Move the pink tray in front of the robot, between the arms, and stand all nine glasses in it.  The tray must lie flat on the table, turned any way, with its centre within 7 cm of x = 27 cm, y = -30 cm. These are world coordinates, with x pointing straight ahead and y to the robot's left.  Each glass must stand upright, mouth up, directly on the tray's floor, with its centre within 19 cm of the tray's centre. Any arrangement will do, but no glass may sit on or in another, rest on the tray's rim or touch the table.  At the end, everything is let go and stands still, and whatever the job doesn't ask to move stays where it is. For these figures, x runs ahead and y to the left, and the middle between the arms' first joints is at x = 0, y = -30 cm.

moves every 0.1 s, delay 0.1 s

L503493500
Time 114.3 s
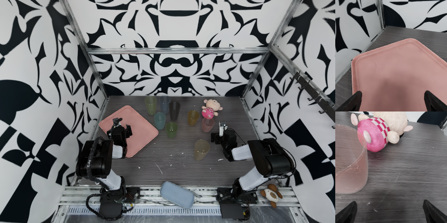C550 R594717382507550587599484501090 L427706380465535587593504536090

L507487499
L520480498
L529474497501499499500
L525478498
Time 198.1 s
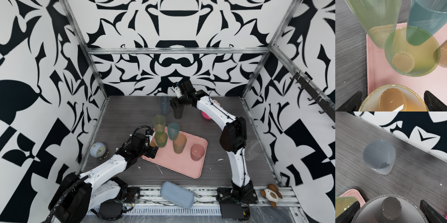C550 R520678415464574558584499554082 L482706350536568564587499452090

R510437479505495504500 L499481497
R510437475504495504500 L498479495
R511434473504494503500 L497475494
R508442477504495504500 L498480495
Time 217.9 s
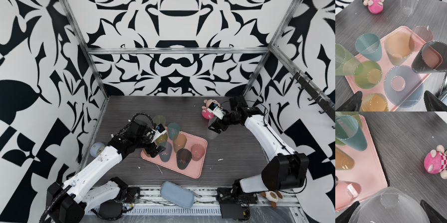C550 R569679372455581537560496580082 L494678341563566540553500415090

R468496488497481503500 L458486504499491501500
R476497487497485503500 L471487500499495501500
R476497486497485503500 L473487500499496501500
R474497486497484502500 L471487501499496500500
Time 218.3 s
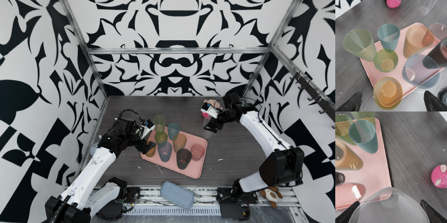C550 R561678372451581531548496587082 L482676344558568546563500422090

R468495486497482502500 L461487505500493500500
R475497486496485503500 L473488501500496500500
R477497486496486503500 L478489499500499500500
R479498485496486502500 L481490499500500500500
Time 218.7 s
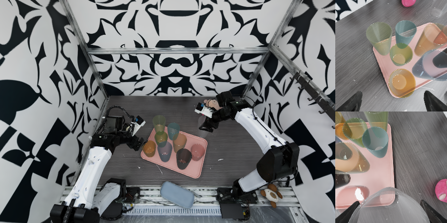C550 R554676371448581525537495593082 L471674347552568552571500429090

R477497486496486502500 L478490501499498500500
R478498485496487502500 L482491500499499500500
R483499486495489502500 L488491499499500500500
R488499486495491502500 L493493497
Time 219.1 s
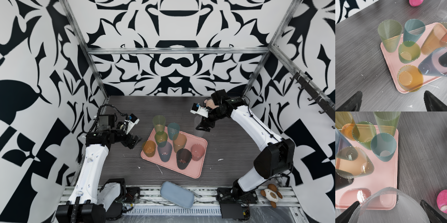C550 R547675370446582519527495596082 L462673349549568555575500433090

R488499487495492503500 L495493497
R489499487496494503500 L495493497
R488499487496494503500 L495492498500502499500
R488499488496495503500 L496492498
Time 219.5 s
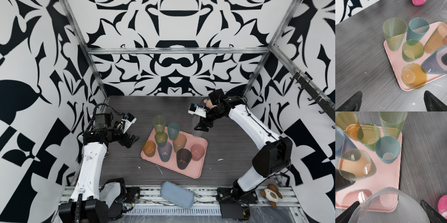C550 R544675369445582517523495597082 L459673350548568555575501434090

R488498489496495503500 L496493498
R489499490496496502500 L497492498499502499500
R492499491496496502500 L500493497
R495500491495497502500 L503493496
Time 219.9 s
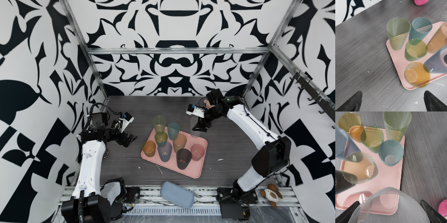C550 R541674368444581516520495598082 L457672351548568555575501434090

R497501491495498502500 L504494495
R498501491495498502500 L503494495
R498501490495498502500 L503494496
R498501490495498502500 L503495497
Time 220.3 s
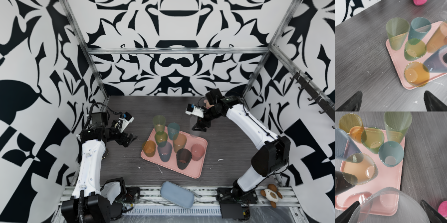C550 R541674368444581516520495598082 L457671350549568555575501433090

R498501491495498502500 L502498497
R498501494497498502500 L501500498
R499501496
hold
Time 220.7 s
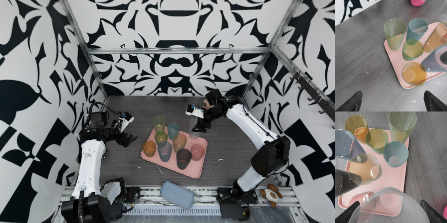C550 R541674366442581512519499598082 L458671349550568554574499433090

hold
hold
hold
hold
hold
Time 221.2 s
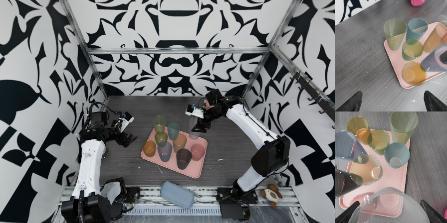C550 R540674366442581511518499598082 L458671349550568554574499433090

R501508500
R500514501
R499527502
R498534504
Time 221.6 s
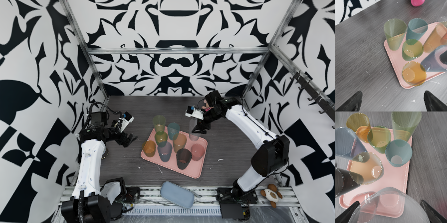C550 R541679365443582509518502598082 L458671349550568554574499433090

R498526506503501500500
R497525508504501501500
R496525511506501501500
R497531509504501501500
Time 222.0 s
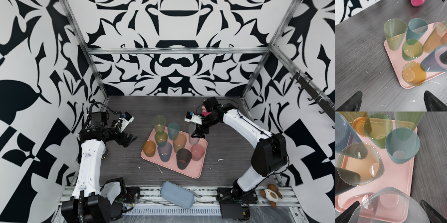C550 R541690365443582508518503598082 L458671349550568554574499433090

R498530508504501501500
R497521510504501501500
R497515510504501501500
R497507509504501501500
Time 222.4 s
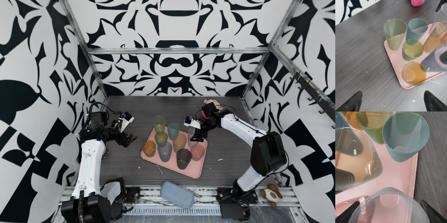C550 R541698365443582509518502598082 L458671349550568554574499433090

R498504507503501500500
R499502505
R499502504
R500502504
